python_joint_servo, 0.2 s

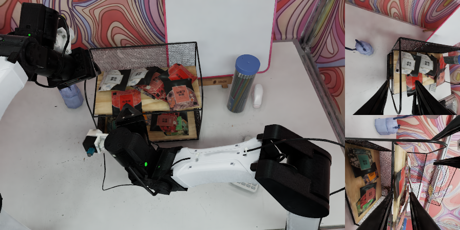R joints 67 107 65 19 54 -73, 312 85 181, 96 18 -22, 21 6 98, 33. L joints -13 92 94 -57 12 -21, 393 182 249, 50 -32 -80, 0 -93 37, 50. Camera -120 -1 790, 57 -3 -82, -6 -100 -1
right.servo_j([1.174, 1.872, 1.140, 0.337, 0.936, -1.272])
right.gripper.move(0.033)
left.servo_j([-0.223, 1.601, 1.640, -0.993, 0.204, -0.373])
left.gripper.move(0.050)

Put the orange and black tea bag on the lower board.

right.servo_j([1.162, 1.871, 1.156, 0.327, 0.897, -1.283])
right.gripper.move(0.032)
left.servo_j([-0.221, 1.602, 1.626, -0.990, 0.209, -0.364])
